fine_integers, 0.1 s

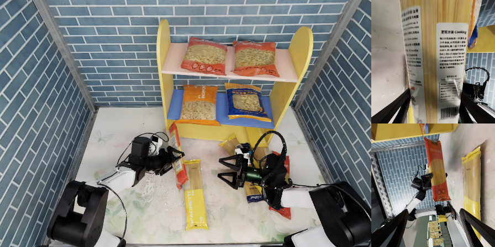R 268 -79 156, 27 96 -7, -12 -4 -99, 91. L 333 94 116, 39 -79 -48, 7 -49 87, 79. Camera -114 59 882, 64 0 -77, -1 -100 -1
26760,-7876,15576,-16121,3151,-1268,9143,33337,9397,11555,20632,3180,3682,7927

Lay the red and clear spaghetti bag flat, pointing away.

26502,-7950,17913,-15744,2192,-1826,9208,33250,5307,16053,18136,2744,4343,6849
